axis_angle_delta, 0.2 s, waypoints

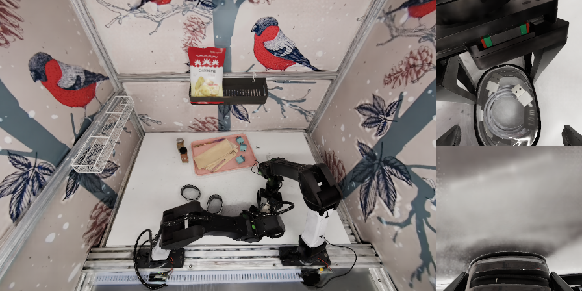R 196 -181 26, -49 12 -87, -29 -96 3, 68. L 147 -154 68, 55 -43 -72, -62 -78 -1, 92. Camera -122 56 887, 65 0 -76, -1 -100 -1

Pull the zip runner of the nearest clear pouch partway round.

right position: 0.3 0.3 0.0; rotation: 0.88 -0.48 -0.04 1.0; gripper: 6.2
left position: 0.1 0.3 -0.4; rotation: 0.69 -0.38 0.61 0.8
